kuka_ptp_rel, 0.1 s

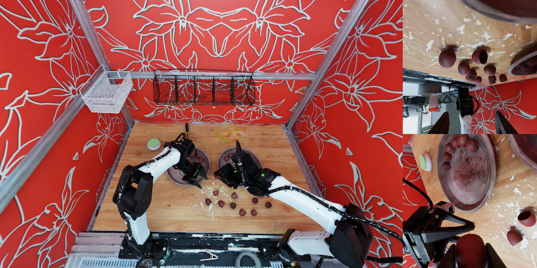R joints 42 79 57 -22 -12 75, 267 -20 167, 38 61 -69, -31 -62 -72, 29. L joints -24 106 80 -64 44 -81, 255 53 118, -29 -64 -71, 85 -51 11, 50. Camera -92 60 861, 66 0 -75, 1 -100 1

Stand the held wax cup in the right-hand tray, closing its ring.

R: PTP_REL {A1 -1.61, A2 3.09, A3 3.52, A4 -2.94, A5 -0.33, A6 -2.44}
R: GRIP(23.2)
L: PTP_REL {A1 0.96, A2 -1.42, A3 -1.14, A4 0.01, A5 -0.29, A6 2.39}
L: GRIP(47.2)
